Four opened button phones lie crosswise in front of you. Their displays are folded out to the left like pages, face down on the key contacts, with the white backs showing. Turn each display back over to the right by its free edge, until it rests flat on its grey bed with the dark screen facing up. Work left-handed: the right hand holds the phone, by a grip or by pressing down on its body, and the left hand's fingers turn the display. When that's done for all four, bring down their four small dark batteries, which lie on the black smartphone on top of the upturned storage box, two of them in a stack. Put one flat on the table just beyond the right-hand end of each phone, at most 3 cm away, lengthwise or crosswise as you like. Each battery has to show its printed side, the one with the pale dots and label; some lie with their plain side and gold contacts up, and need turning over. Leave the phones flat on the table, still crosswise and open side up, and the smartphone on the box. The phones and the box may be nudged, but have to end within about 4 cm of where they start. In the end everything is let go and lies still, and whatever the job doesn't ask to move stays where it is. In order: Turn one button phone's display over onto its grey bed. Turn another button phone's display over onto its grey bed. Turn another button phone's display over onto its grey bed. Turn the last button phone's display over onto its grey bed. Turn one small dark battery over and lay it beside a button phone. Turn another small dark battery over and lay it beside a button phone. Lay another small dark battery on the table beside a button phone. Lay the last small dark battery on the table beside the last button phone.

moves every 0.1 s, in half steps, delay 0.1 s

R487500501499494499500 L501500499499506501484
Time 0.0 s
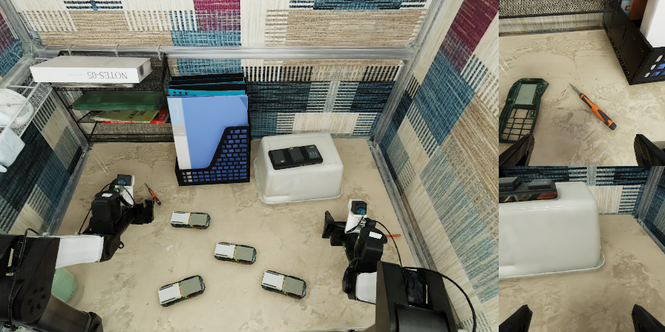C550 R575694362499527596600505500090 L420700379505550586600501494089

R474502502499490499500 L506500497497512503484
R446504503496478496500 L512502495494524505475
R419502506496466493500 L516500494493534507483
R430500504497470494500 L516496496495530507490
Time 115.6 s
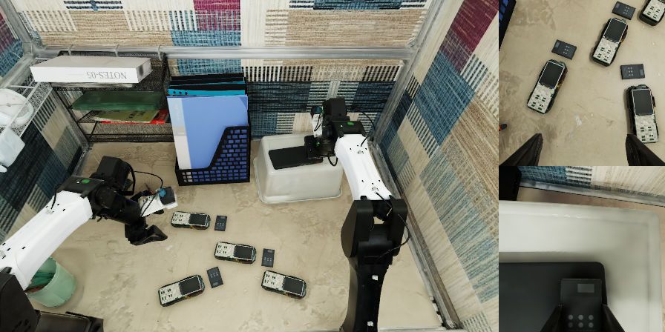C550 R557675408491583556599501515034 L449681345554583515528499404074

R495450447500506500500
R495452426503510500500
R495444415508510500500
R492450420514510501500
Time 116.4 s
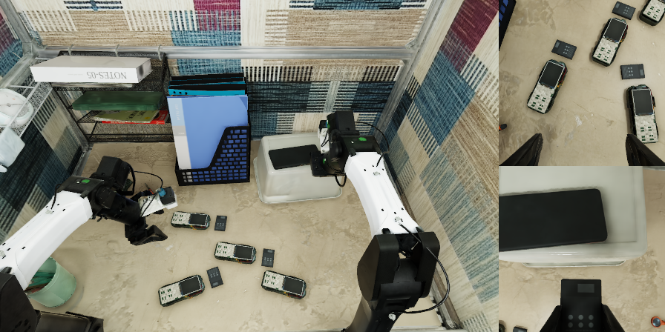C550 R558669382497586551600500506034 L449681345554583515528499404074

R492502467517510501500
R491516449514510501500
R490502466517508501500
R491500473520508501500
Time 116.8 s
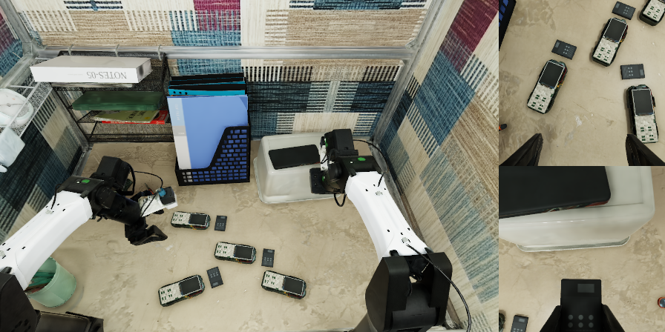C550 R557674371500587550600500501034 L449681345554583515528499404074

R491506470520510501500
R491522454516510499500
R492512467514508501500
R493508471517510501500
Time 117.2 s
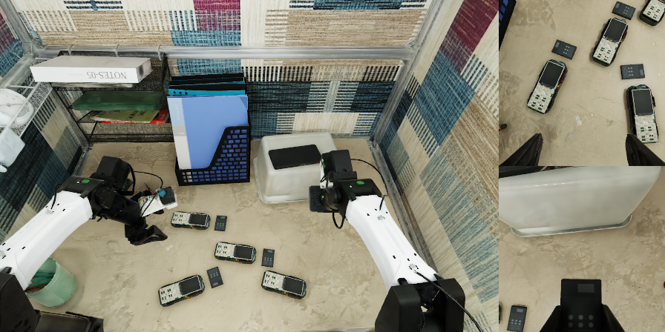C550 R557679359503586551600499497034 L449681345554583515528499404074

R494512467517512501500
R491524451515512502500
R493514466514510501500
R493512469515510502500
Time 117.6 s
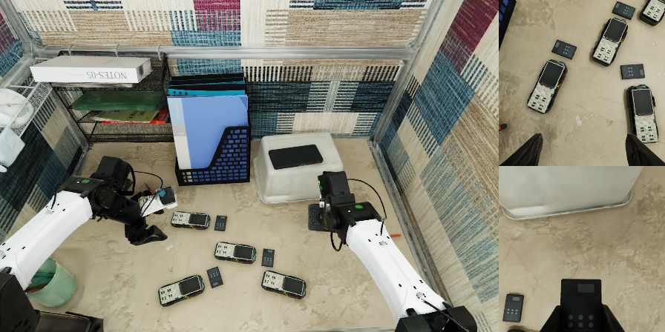C550 R556684350505586551600499493034 L449681345554583515528499404074

R494516467515512502500
R494528449514512501500
R496518463513510499500
R496516466514512501500
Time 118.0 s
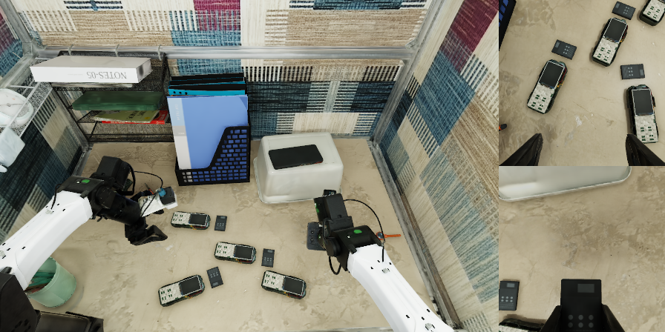C550 R556689340507585552599498489034 L449681345554583515528499404074

R496520463513514502500
R495532445511514501500
R498522459510512502500
R500524459508514500500
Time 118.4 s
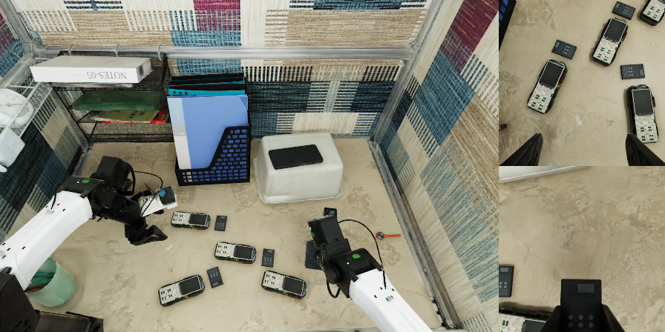C550 R555694331509584554599499485034 L449681345554583515528499404074

R502528452507516499500
R500542435504516499500
R504532448504514499500
R508538455504516499500
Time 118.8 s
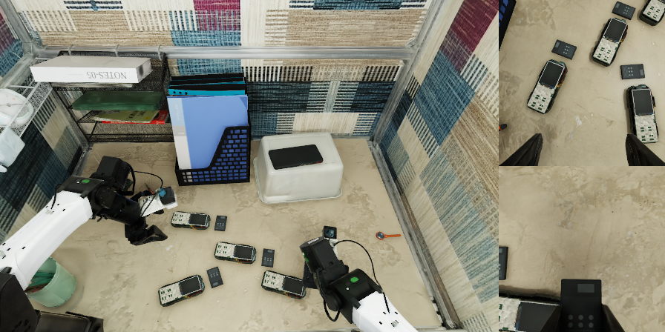C550 R554700321511583555598499481034 L449681345554583515528499404074

R509544462506516497500
R507552461506514497500
R508540471506514497500
R508530488507514499500
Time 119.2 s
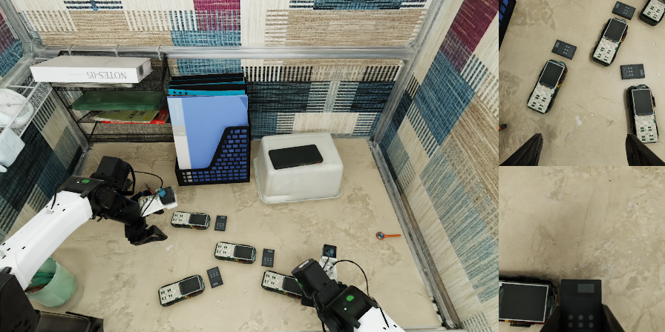C550 R554707313514583554598498478034 L449681345554583515528499404074

R504526499508512500500
R504528504508508500500
R500524508508504500500
R497516511510504502500
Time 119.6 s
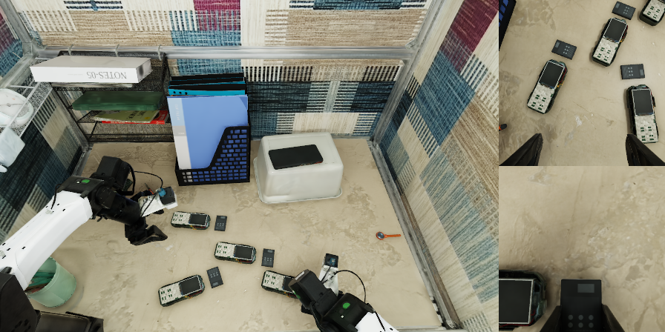C550 R555712311516583553596498474034 L449681345554583515528499404074

R495512513510502502500
R494510511510502502500
R494512511508500500500
R495512513508500500500
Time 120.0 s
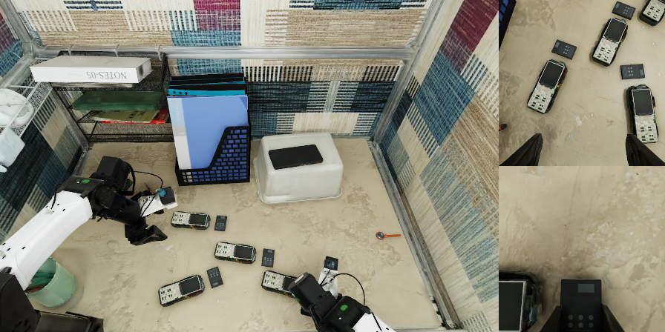C550 R555715310516583553596499473034 L449681345554583515528499404074

R495508513507500499500
R495502513508500500500
R497498514508500500500
R497498511508500500500
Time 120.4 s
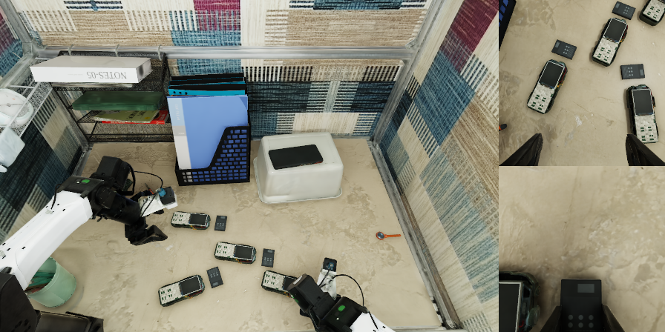C550 R555717310516583553596498473034 L449681345554583515528499404074

R498498510507500499500
R498498510507500499500
R498498510506500497500
R500498506
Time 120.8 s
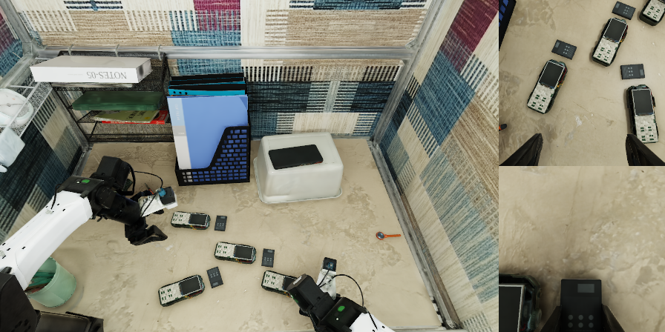C550 R555717311516582555596499473034 L449681345554583515528499404074

hold
hold
hold
hold
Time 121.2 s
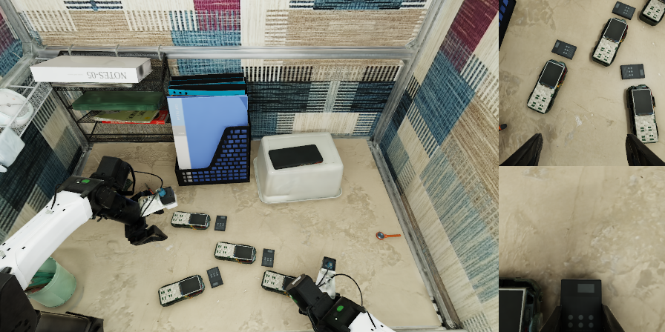C550 R555717312517581556596498473034 L449681345554583515528499404074

hold
R500506500
R500510500
R500510500499500501514
R500506500499500501512
R499502501500500503508
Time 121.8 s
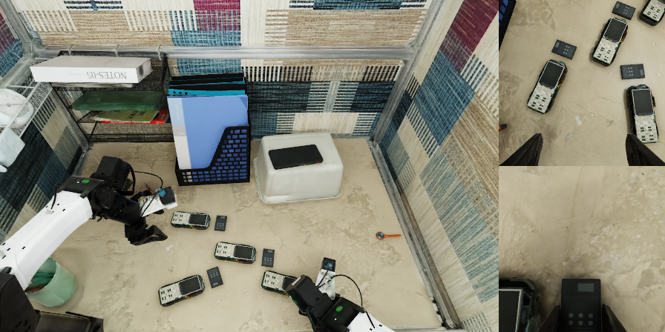C550 R555718312517581556596498473041 L449681345554583515528499404074

hold
hold
hold
R499490499
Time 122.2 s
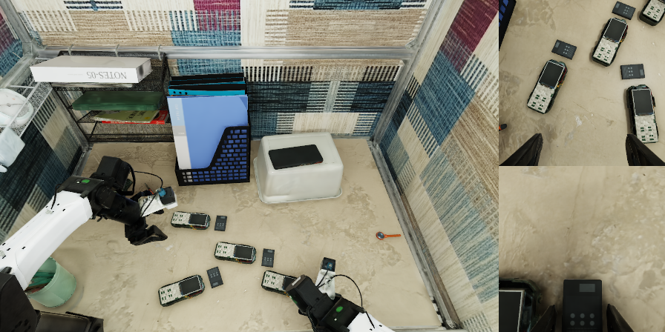C550 R555718312517581556596499473045 L449681345554583515528499404074

R499478499
R496448493
R492420491
R481396482
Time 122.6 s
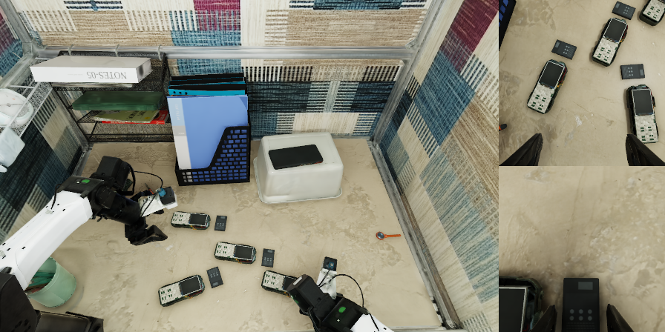C550 R554712312515580557596501473045 L449681345554583515528499404074

R479394465494502497500
R481406450493504493500
R488416443493510490500
R502440452495514488500
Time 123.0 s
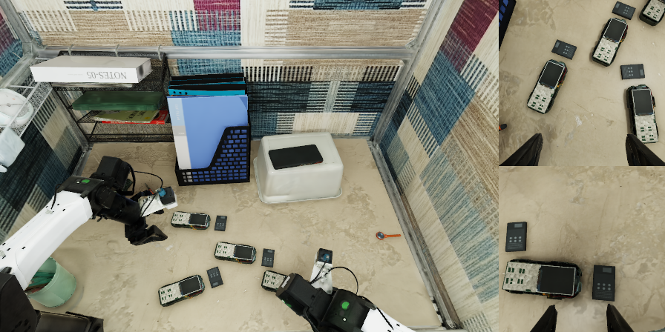C550 R545697309508581559598505479045 L449681345554583515528499404074

R514452465498518489500
R525470480500518492500
R524478491502514493500
R519484497503508494500
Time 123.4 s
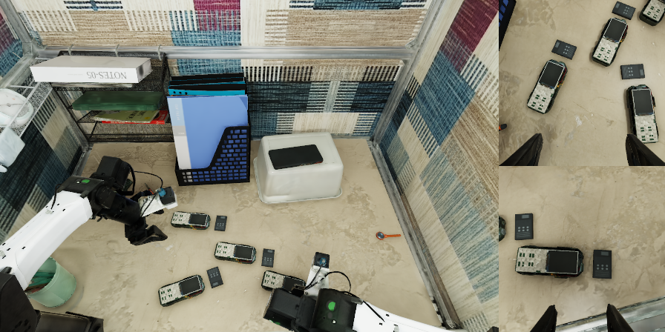C550 R544692304513582556597502475045 L449681345554583515528499404074

R514484501503506494500
R510484502503504494500
R507484502
R504488502
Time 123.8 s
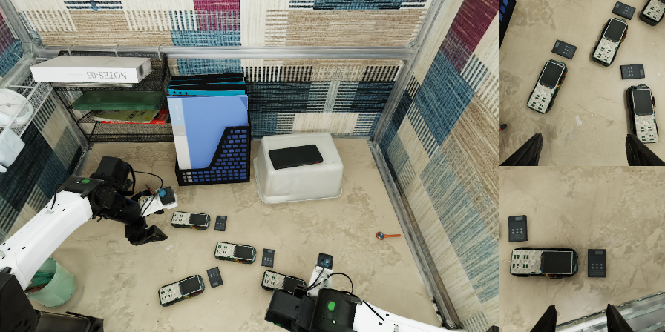C550 R545691303516582556596500472045 L449681345554583515528499404074

R504492502
R506498500
R503498500
hold
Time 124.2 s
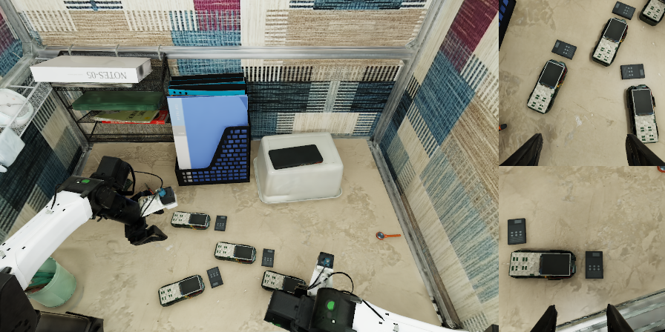C550 R546690303518581556596499472045 L449681345554583515528499404074

hold
hold
hold
hold
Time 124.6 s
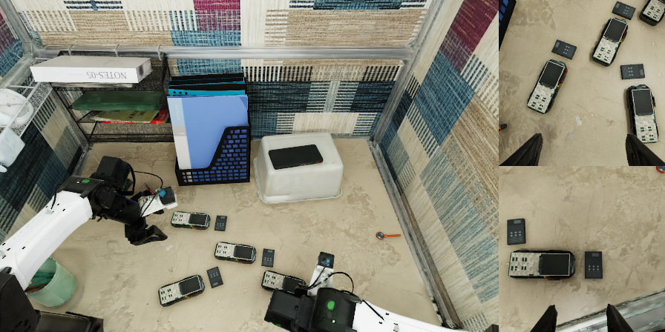C550 R546690303518581556596499472045 L449681345554583515528499404074

hold
hold
hold
hold
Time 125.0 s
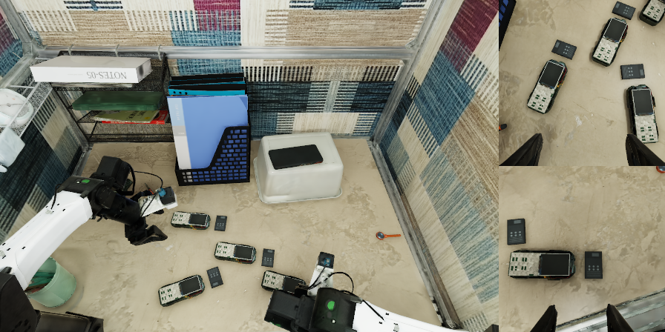C550 R546690303518581556596499472045 L449681345554583515528499404074

hold
hold
hold
hold
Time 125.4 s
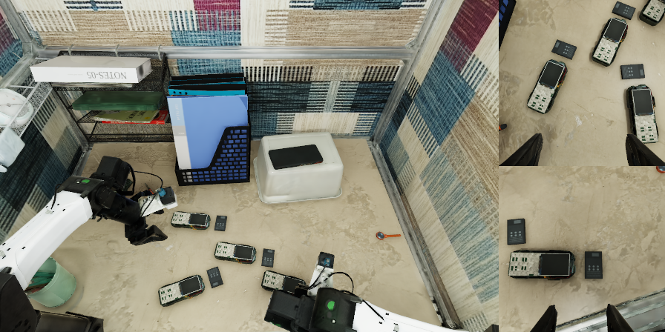C550 R546690303518581556596499472045 L449681345554583515528499404074

done
